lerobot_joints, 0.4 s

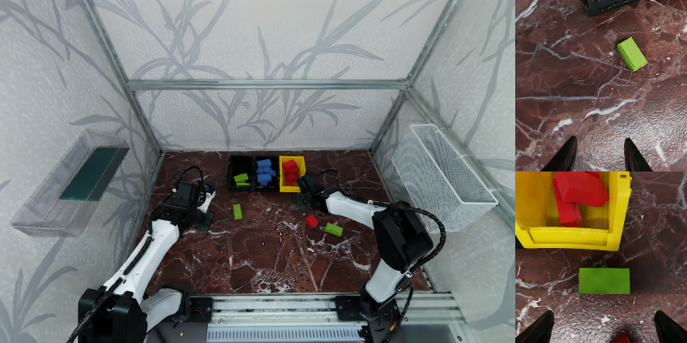R joints 29 101 61 -22 15 25, 383 -149 70, 52 0 -85, -1 -100 -1, 88. L joints -10 65 49 -46 4 10, 268 240 146, 44 -16 -88, -37 -93 -2, 43. Camera -122 55 884, 64 0 -77, -1 -100 0
{"right_j1.pos": 28.9, "right_j2.pos": 101.2, "right_j3.pos": 61.5, "right_j4.pos": -21.5, "right_j5.pos": 14.9, "right_j6.pos": 25.2, "right_grip.pos": 98, "left_j1.pos": -9.8, "left_j2.pos": 64.8, "left_j3.pos": 48.9, "left_j4.pos": -45.6, "left_j5.pos": 4.5, "left_j6.pos": 10.2, "left_grip.pos": 47}

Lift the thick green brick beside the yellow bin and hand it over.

{"right_j1.pos": 28.9, "right_j2.pos": 101.6, "right_j3.pos": 61.0, "right_j4.pos": -20.9, "right_j5.pos": 15.5, "right_j6.pos": 25.5, "right_grip.pos": 97, "left_j1.pos": -4.9, "left_j2.pos": 55.8, "left_j3.pos": 43.8, "left_j4.pos": -52.2, "left_j5.pos": 3.1, "left_j6.pos": 5.3, "left_grip.pos": 46}
